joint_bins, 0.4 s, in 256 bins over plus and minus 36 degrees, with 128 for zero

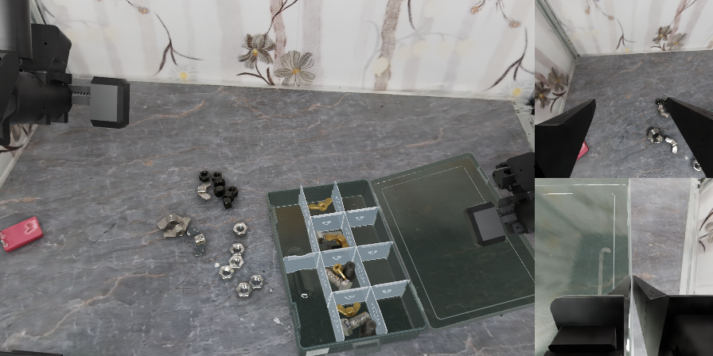R joints -13 82 49 -24 -3 -30, 345 -373 92, 54 -7 -84, 24 -94 24, 1. L joints -1 70 75 -45 -1 2, 353 304 289, 77 1 -64, -1 -100 -3, 83. Camera -120 2 701, 64 5 -76, 8 -100 0

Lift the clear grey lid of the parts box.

144 116 129 123 155 130 0 128 128 128 128 128 128 247
